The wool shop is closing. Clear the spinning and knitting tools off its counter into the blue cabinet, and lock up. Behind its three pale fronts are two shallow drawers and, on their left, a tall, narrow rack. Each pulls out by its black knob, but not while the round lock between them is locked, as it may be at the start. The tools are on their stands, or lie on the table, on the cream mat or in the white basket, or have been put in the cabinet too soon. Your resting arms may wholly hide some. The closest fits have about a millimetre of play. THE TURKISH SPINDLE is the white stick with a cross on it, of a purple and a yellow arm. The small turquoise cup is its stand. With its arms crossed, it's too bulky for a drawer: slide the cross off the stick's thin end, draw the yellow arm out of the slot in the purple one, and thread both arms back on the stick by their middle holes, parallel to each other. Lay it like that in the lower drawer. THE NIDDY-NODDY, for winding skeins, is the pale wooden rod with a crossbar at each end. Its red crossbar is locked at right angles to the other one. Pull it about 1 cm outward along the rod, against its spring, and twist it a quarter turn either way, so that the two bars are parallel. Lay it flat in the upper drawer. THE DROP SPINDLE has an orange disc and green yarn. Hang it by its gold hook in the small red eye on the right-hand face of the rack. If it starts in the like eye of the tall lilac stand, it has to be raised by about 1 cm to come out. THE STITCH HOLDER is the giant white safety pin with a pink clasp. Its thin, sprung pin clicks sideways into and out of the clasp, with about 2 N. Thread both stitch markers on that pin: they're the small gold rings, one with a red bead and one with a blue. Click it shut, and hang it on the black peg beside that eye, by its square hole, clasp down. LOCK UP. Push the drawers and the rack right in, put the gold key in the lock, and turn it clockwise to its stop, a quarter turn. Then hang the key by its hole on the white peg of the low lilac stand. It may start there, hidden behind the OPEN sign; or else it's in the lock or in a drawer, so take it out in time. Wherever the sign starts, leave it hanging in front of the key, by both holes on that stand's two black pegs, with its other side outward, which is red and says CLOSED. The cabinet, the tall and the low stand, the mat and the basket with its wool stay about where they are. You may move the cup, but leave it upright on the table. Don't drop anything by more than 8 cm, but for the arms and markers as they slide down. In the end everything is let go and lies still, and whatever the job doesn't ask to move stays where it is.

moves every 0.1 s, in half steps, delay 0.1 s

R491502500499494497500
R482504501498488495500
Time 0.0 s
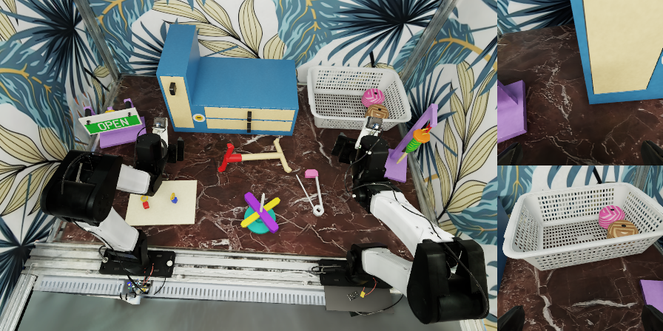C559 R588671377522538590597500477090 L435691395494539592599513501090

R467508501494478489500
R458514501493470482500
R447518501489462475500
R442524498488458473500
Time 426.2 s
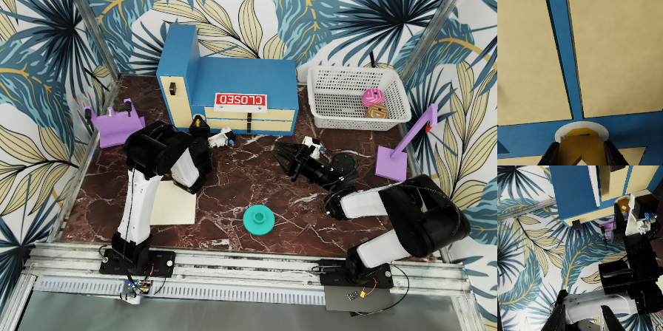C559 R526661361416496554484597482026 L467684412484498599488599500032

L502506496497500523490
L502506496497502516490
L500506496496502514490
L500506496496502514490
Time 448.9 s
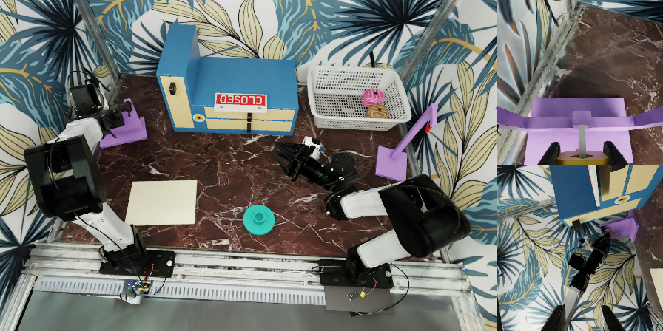C559 R526661361416496554484597482026 L392679406478565573595497531032

L497510512488500497490
L498510505488500497490
L499510502488500497490
L500510496491498496490
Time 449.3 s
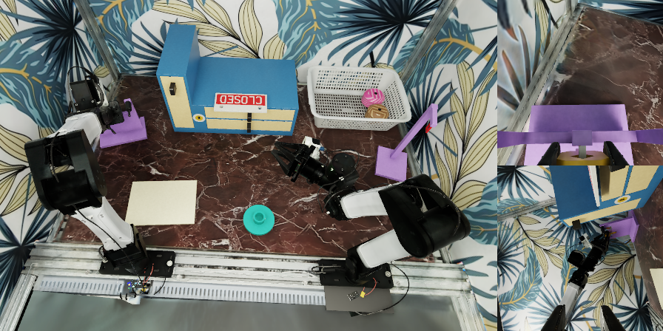C559 R526661361416496554484597482026 L391679409478566571595497531032

L501510494491498496490
L501510492493500497490
L501510492493500497490
L501510492493500497490
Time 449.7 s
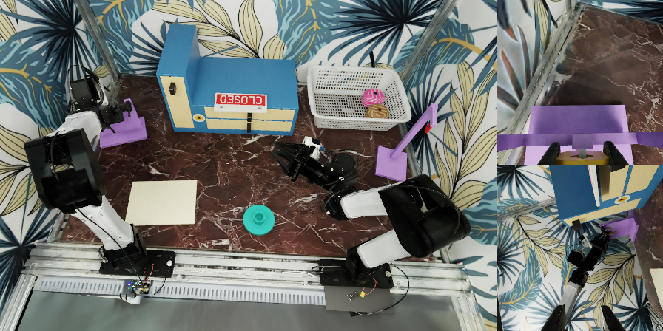C559 R526661361416496554484597482026 L391679409478567571595497531032

L503510493493500497490
L503510493495500498490
L503510493
L502508495
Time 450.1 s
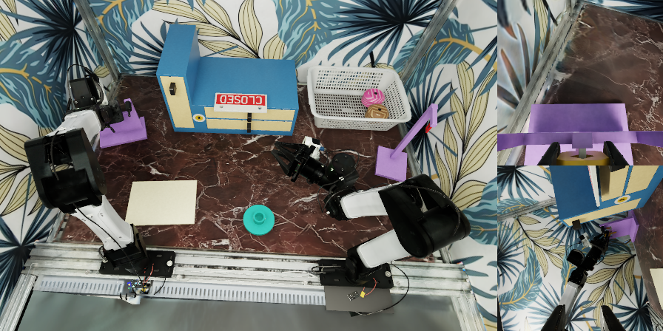C559 R526661361416496554484597482026 L391679409479568570595497532032

L502510495
L502508495
L502506496
L502506496
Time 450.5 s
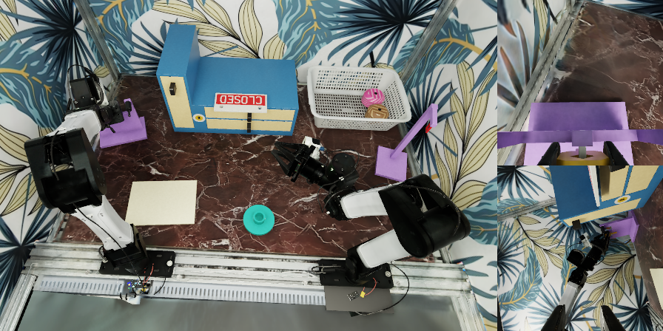C559 R526661361416496554484597482026 L391680409479569570595497532032

L503504499
L503504499
L501504498
L501504498
L501504498
L501504498
L501504498
hold
L501504498
hold
L501504498
L501506498
L501508498
L500506500
hold
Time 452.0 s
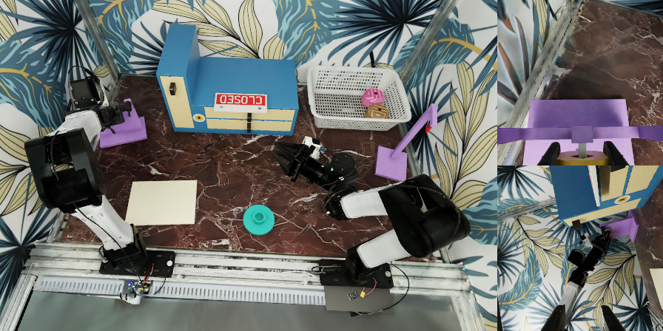C559 R526661361416496554484597482026 L391681408479570569595497532032

hold
L498500504500500500518
L500500504500500500518
L500500504500500500517
